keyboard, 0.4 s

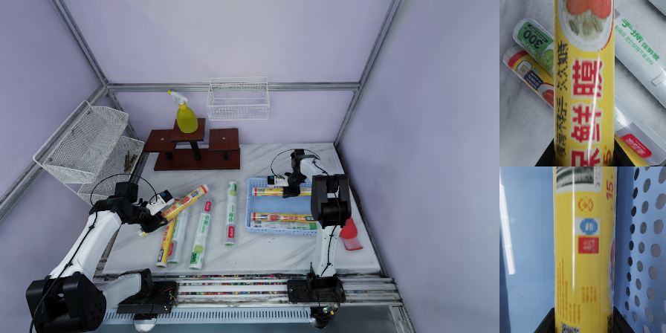R 156 838 521, -30 95 5, 5 -4 100, 38. L -346 753 348, 32 90 29, 68 -1 -73, 38. Camera 884, -1 78 63, 100 1 0

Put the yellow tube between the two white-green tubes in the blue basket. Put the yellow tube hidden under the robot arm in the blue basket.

R> f1 s1 z15 L> d43 r3 w10 e5 x38
